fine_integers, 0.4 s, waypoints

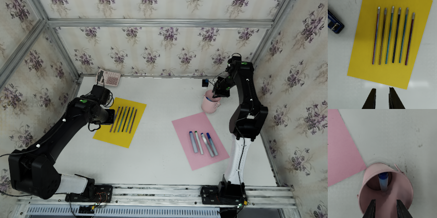R 484 -298 143, 21 29 -93, 98 -9 20, 27. L 304 237 154, 36 0 -93, 0 -100 0, 15. Camera -118 -30 868, 57 0 -82, 1 -100 1
48401,-29840,14264,-21980,-20743,-5592,2682,30425,23745,15392,30895,-73,5681,1527

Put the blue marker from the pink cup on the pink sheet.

49493,-27942,9278,-21685,-20690,-5821,2227,30416,23754,15390,30900,-74,5662,1682
